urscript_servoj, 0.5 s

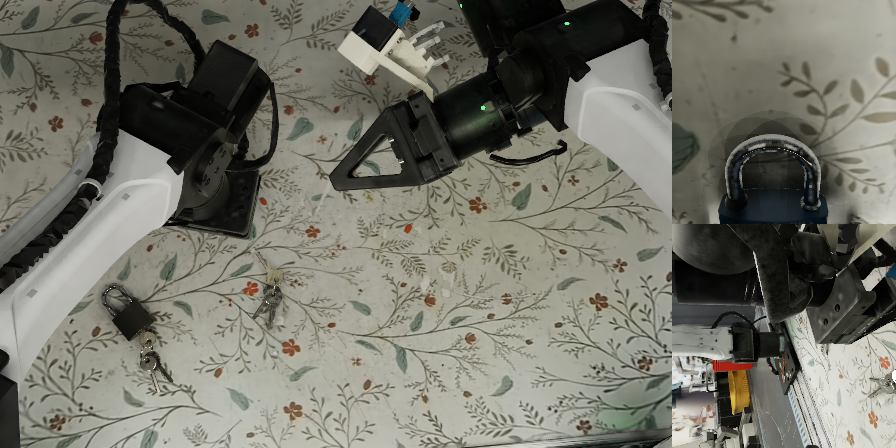R joints 18 112 83 -57 -71 -4, 300 -33 167, -29 90 -32, 23 -26 -94, 20. L joints -33 117 82 -56 0 -18, 311 104 17, -2 1 -100, -26 -97 -1, 58. Camera 164 8 760, 16 -4 -99, -9 -100 3
servoj([0.3197, 1.9555, 1.4536, -0.9976, -1.2354, -0.0722]) # right
rq_move(202) # right
servoj([-0.5673, 2.0350, 1.4269, -0.9765, 0.0008, -0.3156]) # left
rq_move(98) # left

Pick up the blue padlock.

servoj([-0.5677, 2.0336, 1.4220, -0.9703, 0.0007, -0.3056]) # left
rq_move(206) # left
